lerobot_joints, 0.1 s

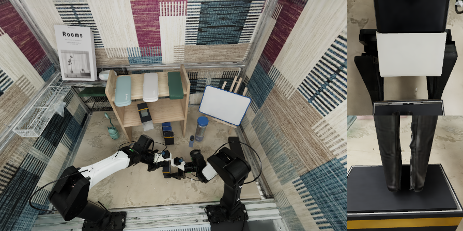R joints 31 106 22 60 -54 -22, 218 -20 59, 5 97 -25, 100 -5 0, 61. L joints -37 90 56 -24 39 46, 225 -2 118, -8 -75 -66, -100 8 2, 6. Camera -83 -31 900, 64 -4 -77, -6 -100 0
{"right_j1.pos": 31.4, "right_j2.pos": 106.1, "right_j3.pos": 21.7, "right_j4.pos": 59.5, "right_j5.pos": -53.9, "right_j6.pos": -21.6, "right_grip.pos": 66, "left_j1.pos": -37.1, "left_j2.pos": 90.0, "left_j3.pos": 55.9, "left_j4.pos": -23.8, "left_j5.pos": 39.0, "left_j6.pos": 45.6, "left_grip.pos": 7}

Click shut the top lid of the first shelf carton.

{"right_j1.pos": 31.4, "right_j2.pos": 106.1, "right_j3.pos": 21.7, "right_j4.pos": 59.5, "right_j5.pos": -53.9, "right_j6.pos": -21.6, "right_grip.pos": 63, "left_j1.pos": -37.2, "left_j2.pos": 88.5, "left_j3.pos": 55.0, "left_j4.pos": -23.7, "left_j5.pos": 39.3, "left_j6.pos": 45.8, "left_grip.pos": 7}
